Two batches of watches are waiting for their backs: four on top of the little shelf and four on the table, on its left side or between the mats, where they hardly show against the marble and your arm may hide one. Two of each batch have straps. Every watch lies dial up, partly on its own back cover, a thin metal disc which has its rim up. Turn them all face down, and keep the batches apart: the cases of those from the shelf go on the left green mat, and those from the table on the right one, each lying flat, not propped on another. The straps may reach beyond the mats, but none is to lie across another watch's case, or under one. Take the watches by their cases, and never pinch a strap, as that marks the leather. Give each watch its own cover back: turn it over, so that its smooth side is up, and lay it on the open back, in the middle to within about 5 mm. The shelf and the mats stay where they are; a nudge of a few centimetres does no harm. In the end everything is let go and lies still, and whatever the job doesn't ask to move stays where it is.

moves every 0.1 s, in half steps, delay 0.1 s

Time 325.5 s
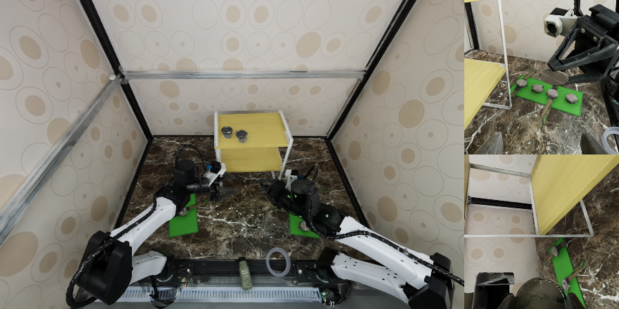C550 R527660345437533571536593489038 L505656343598513513514491401061

R473396491524494562500 L529428492519522475500
R471388492526494561500 L525428493524516479500
R473392491525494559500 L526432495524512483500
R477394493525494553500 L520440500522508485500
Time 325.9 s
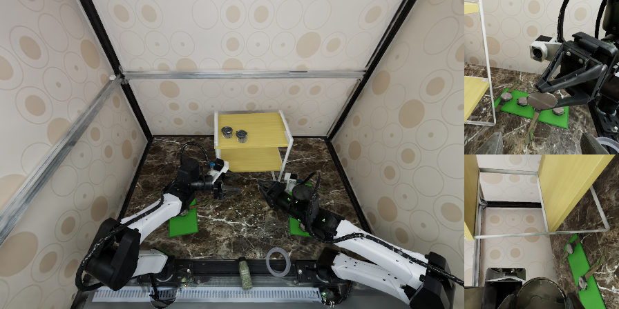C550 R526661344434525571523596488038 L510654342600507505505489401061

R477392495526494549500 L518446502521506487500
R477396495526494545500 L518450502521504487500
R475402493523494541500 L521452503521502489500
R477404493523494539500 L519452506521500489500
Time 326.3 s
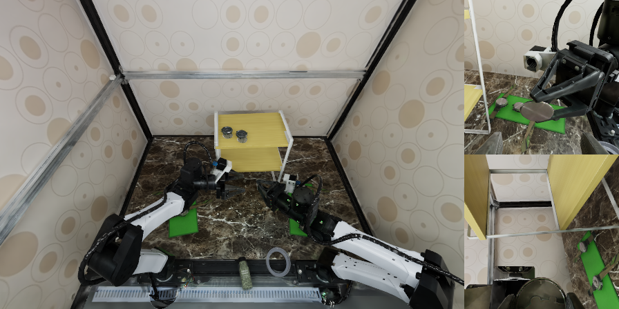C550 R524659344433519571516598489038 L512653341600506502502489401061

R481404492523494536500 L513450508521498489500
R487406494522496534500 L507452511521498489500
R489408493522496532500 L503454512521498489500
R489408493524496531500 L503454512521498489500
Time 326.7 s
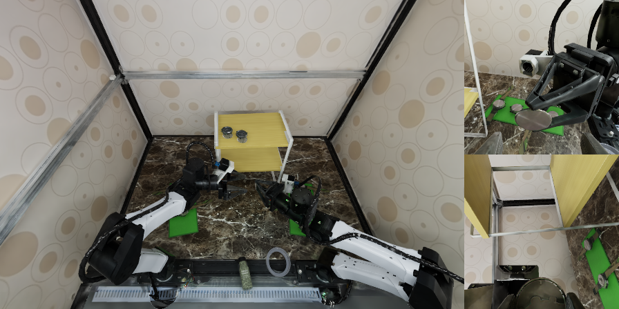C550 R523659344432518571513598488038 L513653341600506501502489401061

R489408493524496531500 L503454510521498489500
R491414495522496530500 L503452510521498489500
R496424497519498526500 L503458508519498490500
R498434498517498520500 L501472506513498492500
